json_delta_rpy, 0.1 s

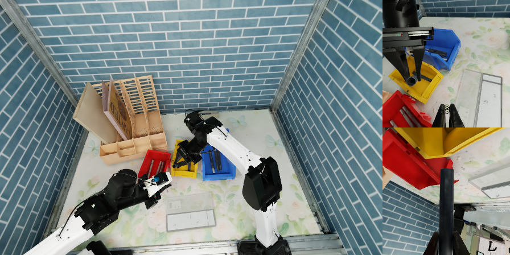R 307 11 180, -22 64 -74, -74 -60 -31, 14. L 205 47 221, 42 -75 -51, -91 -38 -19, 4. Camera -61 -36 888, 62 -2 -79, -6 -100 -2

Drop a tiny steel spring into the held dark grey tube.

{"right": {"position": {"x": -4.0, "y": -0.2, "z": 6.3}, "rotation": {"roll": 2.1, "pitch": 3.0, "yaw": -1.1}, "grip": 0.00}, "left": {"position": {"x": 4.7, "y": 2.9, "z": 13.2}, "rotation": {"roll": -4.0, "pitch": -0.7, "yaw": 1.6}, "grip": 0.01}}
